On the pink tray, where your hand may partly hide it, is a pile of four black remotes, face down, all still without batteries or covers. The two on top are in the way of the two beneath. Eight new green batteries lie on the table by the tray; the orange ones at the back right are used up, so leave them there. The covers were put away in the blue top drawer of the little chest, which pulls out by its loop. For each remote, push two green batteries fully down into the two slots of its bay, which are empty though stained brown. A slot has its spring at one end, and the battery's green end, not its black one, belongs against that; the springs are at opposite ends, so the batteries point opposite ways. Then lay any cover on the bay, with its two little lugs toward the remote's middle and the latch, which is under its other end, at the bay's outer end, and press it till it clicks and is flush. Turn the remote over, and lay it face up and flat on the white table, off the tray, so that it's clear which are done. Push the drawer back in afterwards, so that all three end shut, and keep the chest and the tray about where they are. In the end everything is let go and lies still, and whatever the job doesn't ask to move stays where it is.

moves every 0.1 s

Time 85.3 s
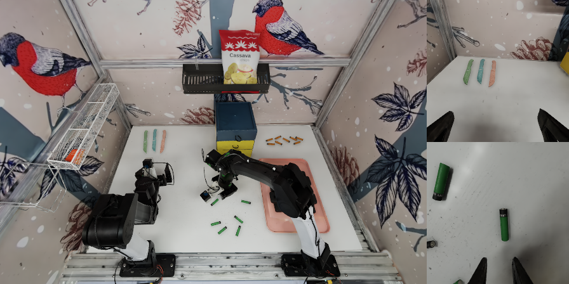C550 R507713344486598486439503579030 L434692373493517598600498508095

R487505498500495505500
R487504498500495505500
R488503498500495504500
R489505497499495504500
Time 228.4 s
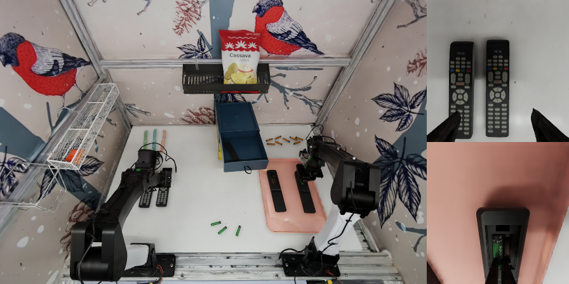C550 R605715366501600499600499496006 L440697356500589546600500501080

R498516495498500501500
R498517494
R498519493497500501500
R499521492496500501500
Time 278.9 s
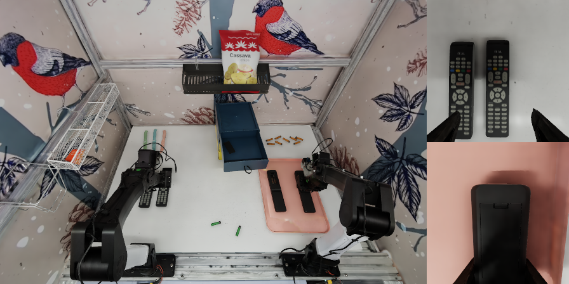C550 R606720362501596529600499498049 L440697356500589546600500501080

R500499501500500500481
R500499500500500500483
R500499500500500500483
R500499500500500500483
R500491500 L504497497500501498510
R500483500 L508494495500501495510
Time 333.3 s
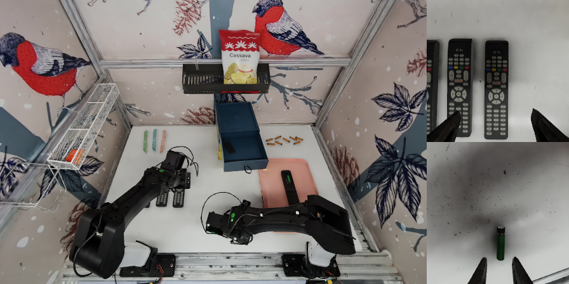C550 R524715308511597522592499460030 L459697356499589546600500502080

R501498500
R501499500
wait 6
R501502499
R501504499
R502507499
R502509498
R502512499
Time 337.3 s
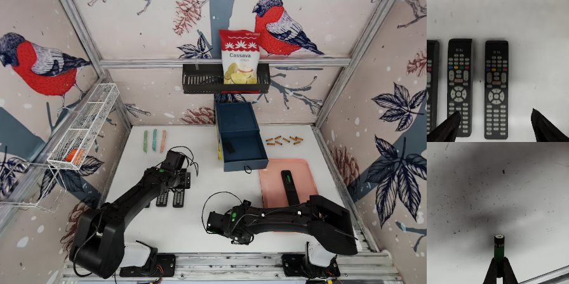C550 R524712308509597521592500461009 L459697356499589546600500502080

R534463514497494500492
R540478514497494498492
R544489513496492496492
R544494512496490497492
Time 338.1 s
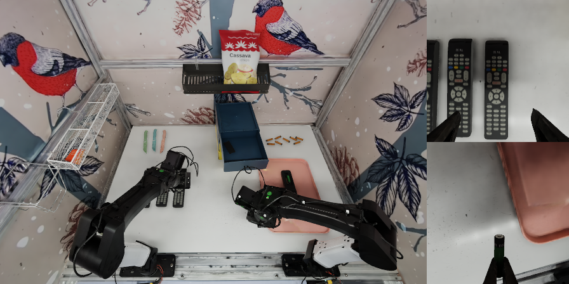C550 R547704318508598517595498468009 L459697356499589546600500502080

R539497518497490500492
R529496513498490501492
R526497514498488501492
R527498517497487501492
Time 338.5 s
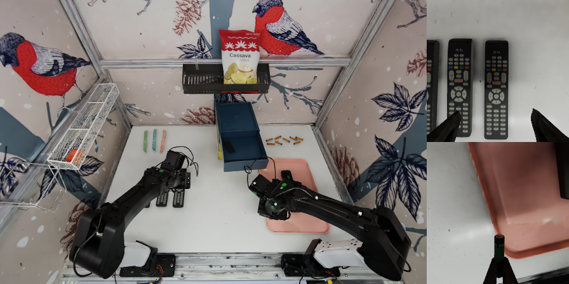C550 R557704324507599514596497473009 L459697356499589546600500502080

R535499522497489501492
R525498516499489502492
R522499517499487503492
R522499521499486503492
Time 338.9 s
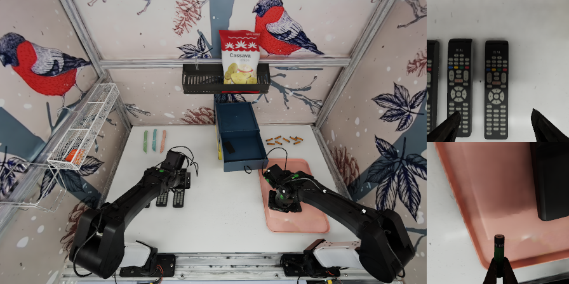C550 R568704329507599509597495477009 L459697356499589546600500502080

R528500529499488503492
R519500525501489502492
R516497530502488503492
R517496534503487503492
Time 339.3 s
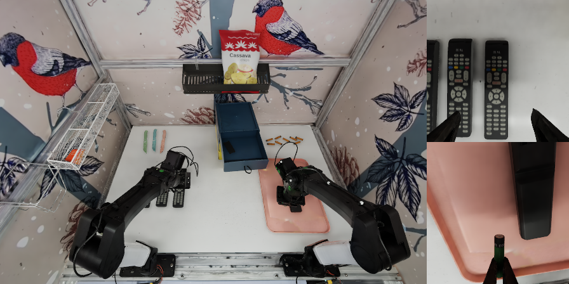C550 R577706335506600505598495483009 L459697356499589546600500502080

R524496541502488503492
R517496532503490503492
R508496536503489503492
R502495540502489503492
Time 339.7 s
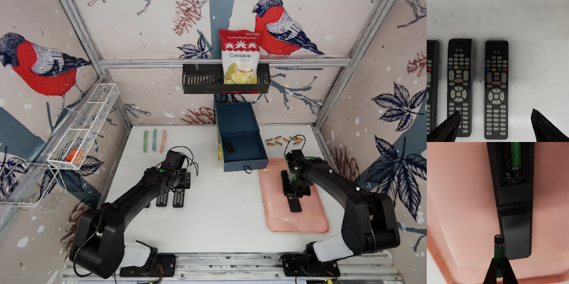C550 R583707345505600503599495490009 L459697356499589546600500502080

R501495546501490503492
R502496536502492502492
R505498526501493502492
R506500521501494502492
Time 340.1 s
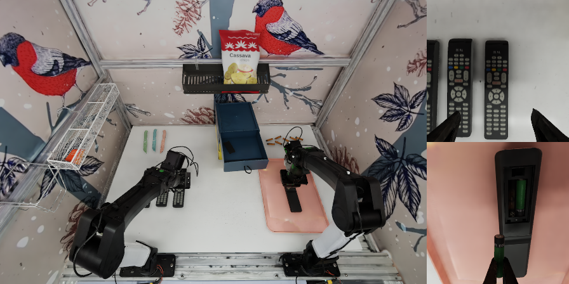C550 R584707356504600503600496496009 L459697356499589546600500502080

R507501522501495502492
R506501519501495502492
R505499516502495502492
R504498515502496502492
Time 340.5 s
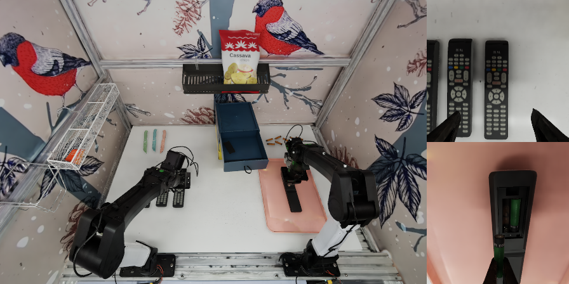C550 R586709360504600501600496499009 L459697356499589546600500502080

R504498514502496502492
R503499515502497502492
R503499514502497502492
R503498513502497502492
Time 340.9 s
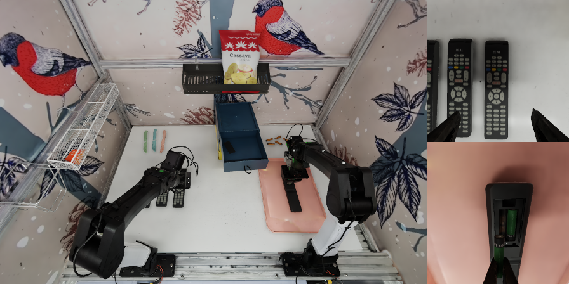C550 R587710362504600501600496502009 L459697356499589546600500502080

R502497510502498502492
R501496508502498502492
R500496506502499502492
R500496506502499502492
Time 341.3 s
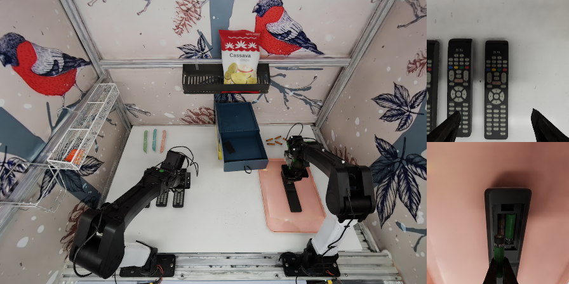C550 R587710363504600501600496502009 L459697356499589546600500502080

R500496506
R500496506
R500497504
R499498502
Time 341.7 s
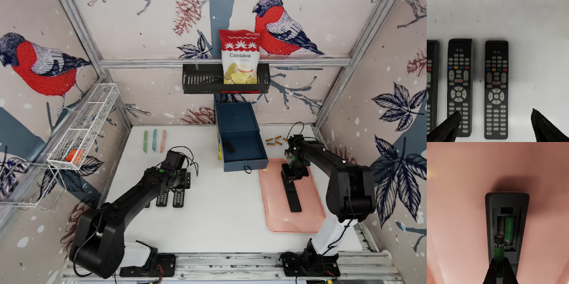C550 R587710365502600502600498503009 L459697356499589546600500502080

hold
hold
hold
R501502501
R502505502502500501492
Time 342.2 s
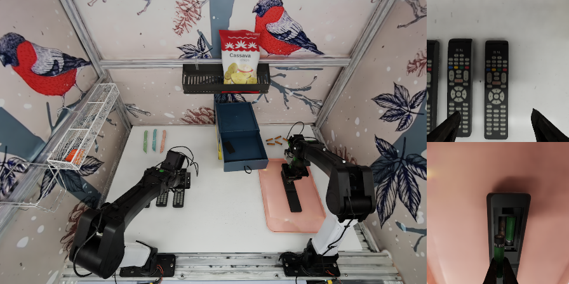C550 R587709365502600502600498503009 L459697356499589546600500502080

R502506502
R502509501
R502512499501499501492
R501512498
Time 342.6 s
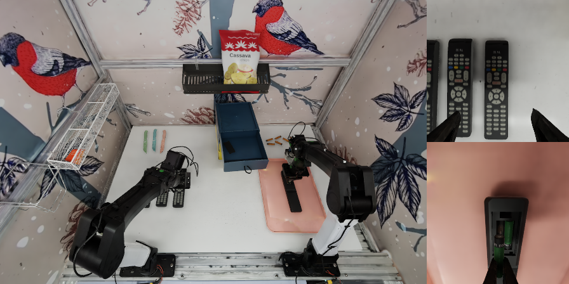C550 R588711365501600504600499503009 L459697356499589546600500502080

R501512499
R500512501
R500514501
R500515500
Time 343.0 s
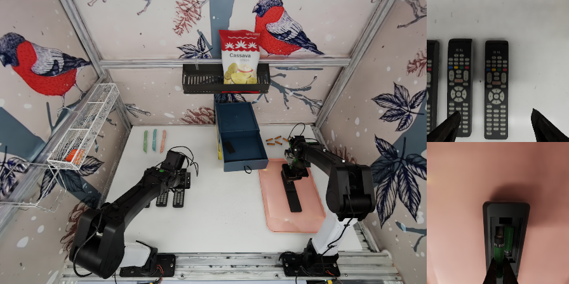C550 R588713366500600504600500504009 L459697356499589546600500502080

R500512501
R500509503
R500507502
R500504502
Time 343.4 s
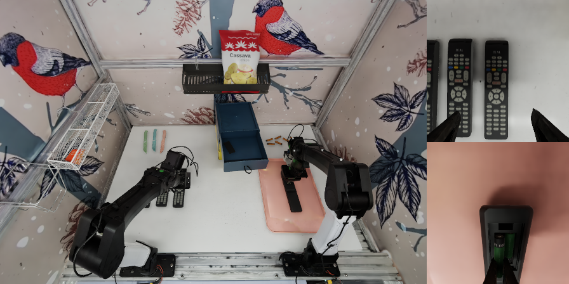C550 R588715366500600503600500504009 L459697356499589546600500502080

R500502503
R500501503
R500501503
R500501503
R500501502
hold
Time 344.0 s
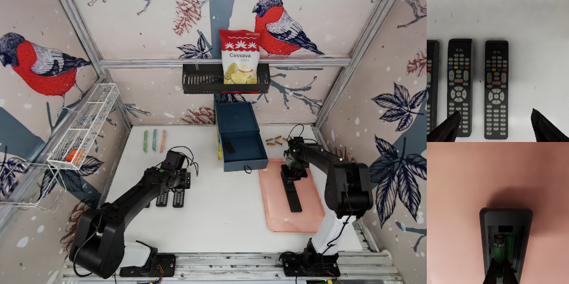C550 R588715367500600504600500504009 L459697356499589546600500502080

hold
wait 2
R500501500500501501514
R500501500500500501507
hold
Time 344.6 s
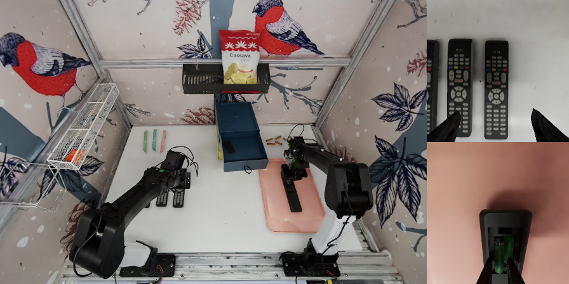C550 R588715368500600504600500504017 L459697356499589546600500502080

hold
R500501498
R500501498
R500501498
R500491498
R500482498
R500482499
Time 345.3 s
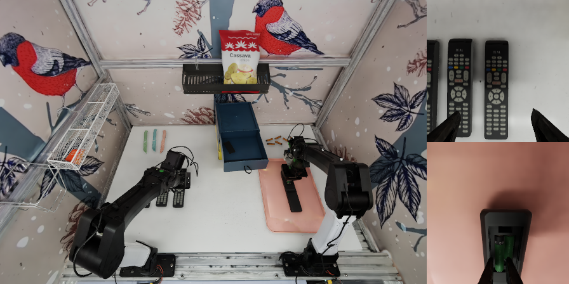C550 R588714368499600504600501504016 L459697356499589546600500502080

R500484500
R501490498498500499500
R501492497495500498500
R501493498496500498500
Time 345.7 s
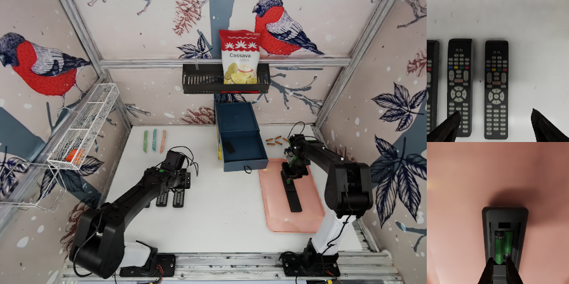C550 R588712368499600503600501504016 L459697356499589546600500502080

R501496498497500498500
R501498495497501498500
R501497496
R501497497
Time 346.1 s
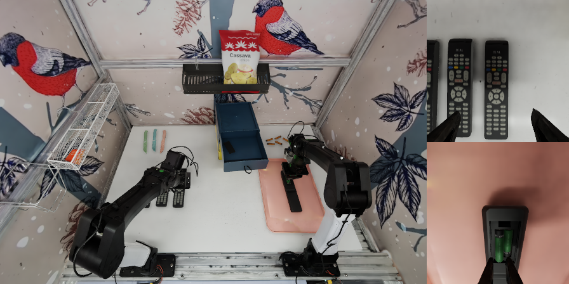C550 R588712367499600500600501504016 L459697356499589546600500502080

R501497499
R501498500
hold
hold
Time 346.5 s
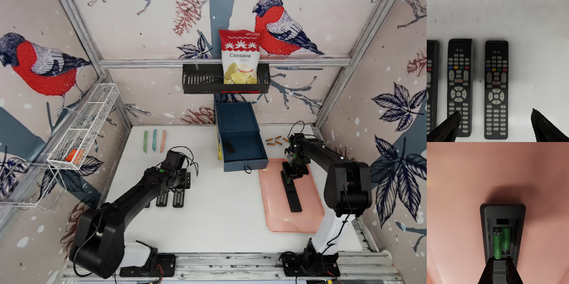C550 R589711367500600500600500503016 L459697356499589546600500502080

hold
hold
R499501499500499500492
R499503498500499500492
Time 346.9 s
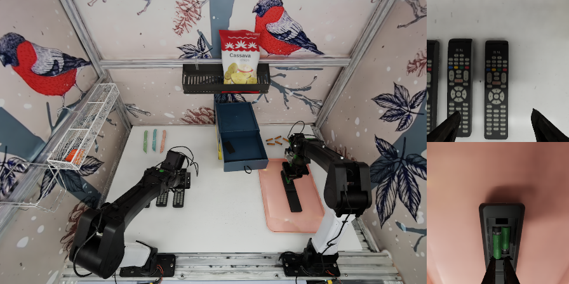C550 R589711367501600499600499503009 L459697356499589546600500502080

R499506499
R499509499
R499512498
R499511498
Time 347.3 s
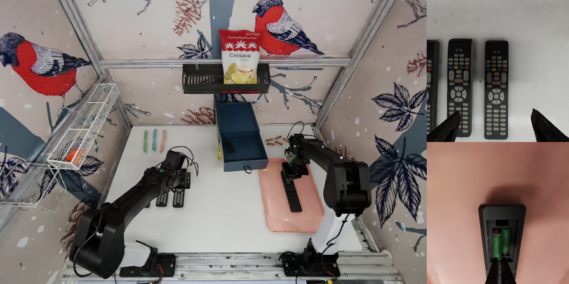C550 R589712367501600499600499503006 L459697356499589546600500502080

R499512498
R499512499
R499514498
R499512498
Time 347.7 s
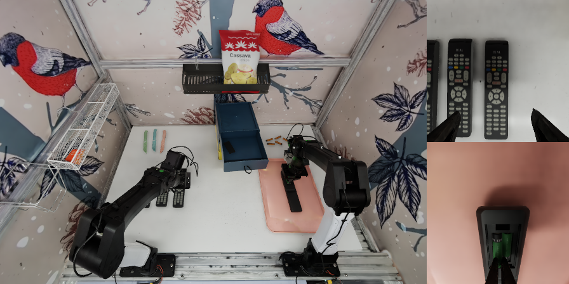C550 R589714367501600499600499503006 L459697356499589546600500502080

R499512498
R499514496
R499515496499499500500
R499516495
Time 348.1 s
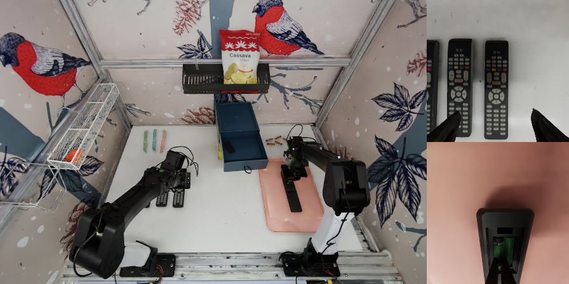C550 R588716367501600499600499503006 L459697356499589546600500502080

R500516494498500500500
R499516494
R499519493497500501500
R499521491496500501500
R499523491496499501500
R500526489495499501500
R500528488495500500500
R500500500500500500500
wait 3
R500486501
R500471502502499500500
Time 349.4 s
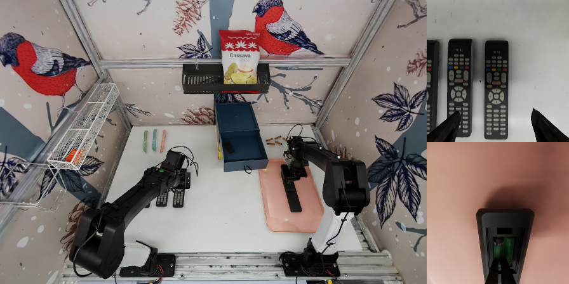C550 R588715367501600499600499503006 L459697356499589546600500502080

R494450507504497501540
R490435510506495502540
R485424513509493502522
R482421512509493503500
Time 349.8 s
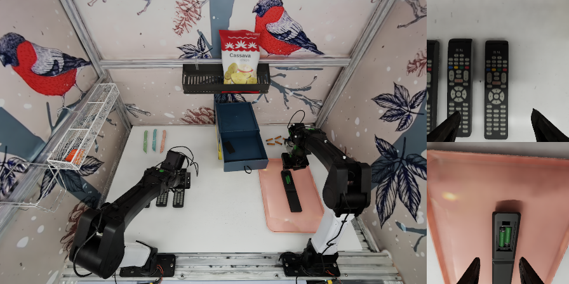C550 R586697374500600507600499506045 L459697356499589546600500502080

R479425509508492503500
R477429507508491503500
R471437508509491504500
R467444510509491504500
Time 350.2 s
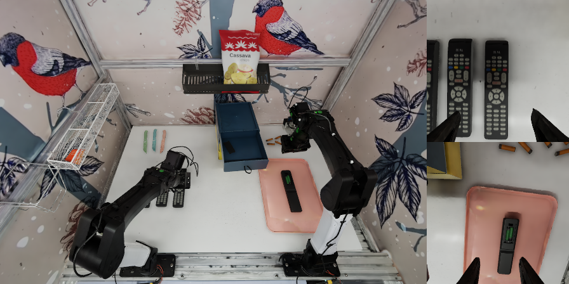C550 R578672381497597522599500513045 L459697356499589546600500502080

R459453513510491504500
R454458515512491505500
R455468511511493505500
R458475509510495505500
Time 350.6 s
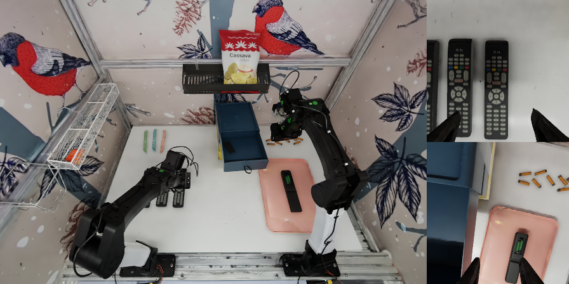C550 R563658386491593535597501523045 L459697356499589546600500502080

R462480509509497505500
R460485508508497504500
R458487507509497504500
R456488506509497504500
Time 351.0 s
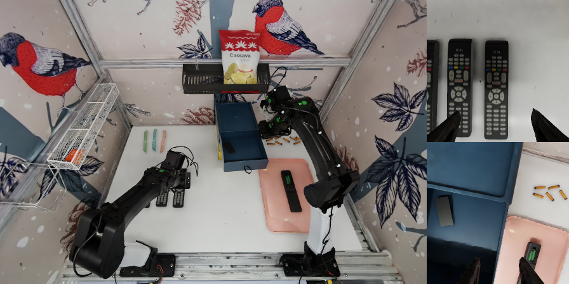C550 R550655386485590540596503529045 L459697356499589546600500502080

R470490507508499504500
R469489510509500504500
R466490510510500504500
R458489510511498505500
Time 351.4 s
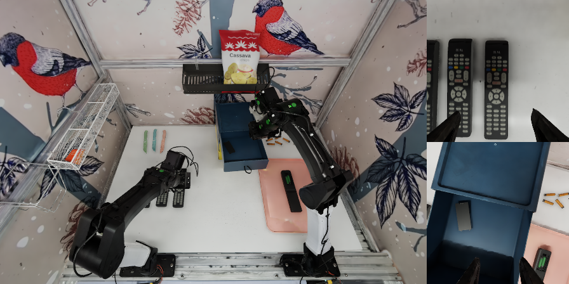C550 R539654386482588544595503532045 L459697356499589546600500502080

R463490509509498505500
R464494510509498504500
R464498511510499504500
R466500510509499503500
